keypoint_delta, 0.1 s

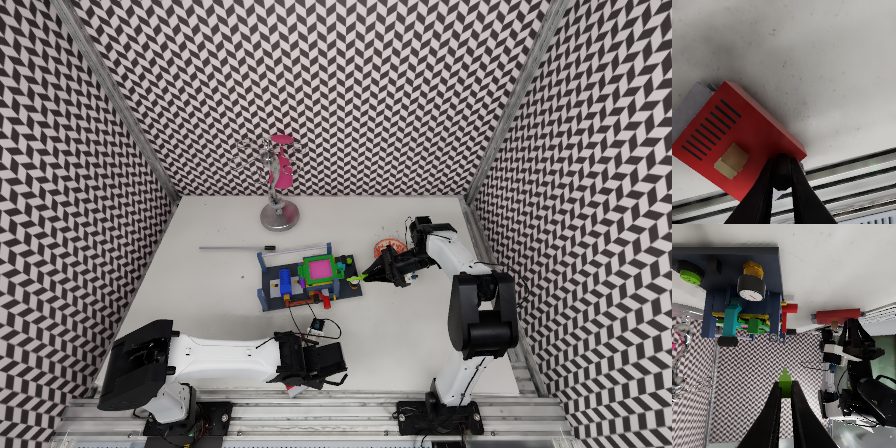R 80 727 415, -87 49 -7, 11 6 -99, 11. L -73 842 210, 7 97 24, 96 0 -27, 16. Camera 880, -1 77 63, 100 1 0

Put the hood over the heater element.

R500500500501501489499499511 L501501499510500500490500505
